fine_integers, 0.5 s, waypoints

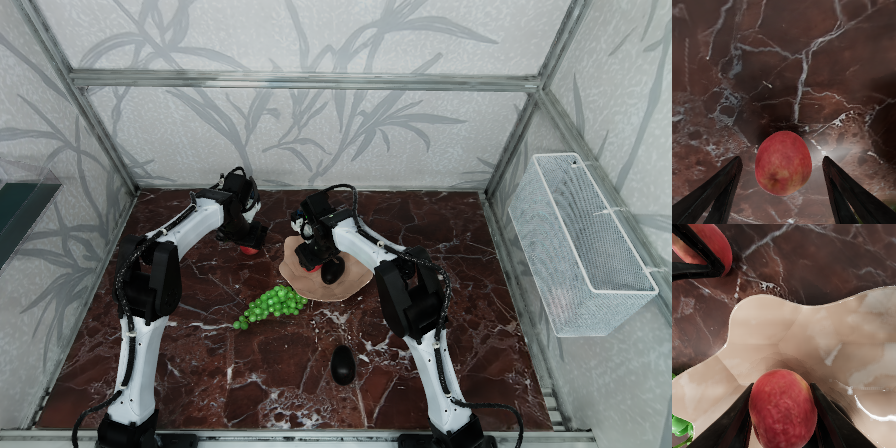R 450 -10 51, 24 31 -92, 63 -77 -10, 54. L 511 169 42, 27 -7 -96, -25 -97 0, 81. Camera -113 -66 902, 63 -1 -78, 0 -100 1
44984,-1026,5078,-27183,-9421,-5010,5429,51126,16931,4171,30454,-3925,4381,8125

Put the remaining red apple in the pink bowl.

43503,-1743,7376,-27444,-8965,-4954,8084,51473,16949,2362,30435,-3912,4258,5952
